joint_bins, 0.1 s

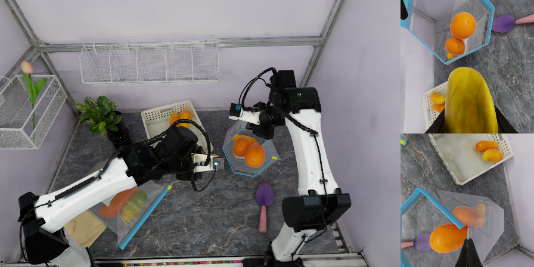R joints 3 99 120 -87 -20 -74, 363 -231 309, 39 37 -84, 92 -24 32, 1. L joints -58 95 97 -46 -7 48, 261 -72 269, 46 -54 -71, -82 4 -57, 45. Camera -121 -60 875, 63 -1 -77, -3 -100 -1

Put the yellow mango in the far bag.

128 128 128 128 128 128 0 118 142 140 136 113 135 114
